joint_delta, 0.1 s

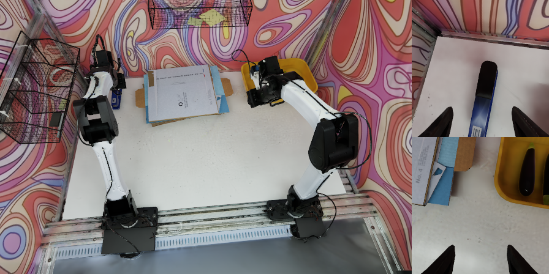R joints 15 97 82 -47 0 -1, 405 -201 170, 45 11 -88, 26 -97 1, 59. L joints 8 135 117 -35 -9 0, 588 424 97, 54 26 -80, 24 -96 -14, 65. Camera -189 39 918, 50 -3 -87, -6 -100 0

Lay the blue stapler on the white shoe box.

R497478486498490498501 L499498500499500499501
